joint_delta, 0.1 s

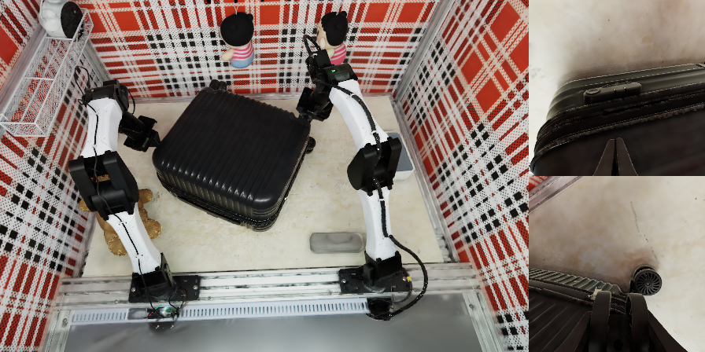R joints 17 133 140 -75 -3 39, 502 -148 182, 34 15 -93, -34 -90 -27, 46. L joints 13 117 111 -81 21 -50, 406 333 164, 12 -33 -94, 86 -43 26, 0. Camera -166 17 930, 50 -1 -86, -4 -100 -1

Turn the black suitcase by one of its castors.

R509503502487479474457 L489501502457511493500
